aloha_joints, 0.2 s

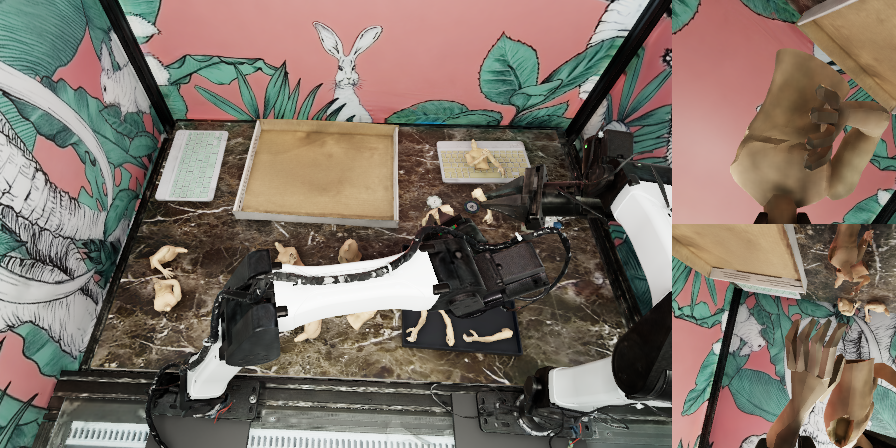R joints -8 84 72 -60 -61 97, 314 -202 249, 29 84 -47, -95 22 -20, 12. L joints -75 119 113 -57 -68 81, 260 -103 267, 94 6 -35, -27 77 -58, 14. Camera -119 46 831, 54 3 -84, 5 -100 -1
[-1.306, 2.083, 1.976, -0.995, -1.193, 1.412, 0.15, -0.137, 1.465, 1.258, -1.048, -1.058, 1.696, 0.13]

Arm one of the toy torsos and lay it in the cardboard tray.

[-1.306, 2.124, 2.052, -0.990, -1.258, 1.399, 0.00, -0.113, 1.401, 1.231, -1.015, -1.069, 1.742, 0.00]
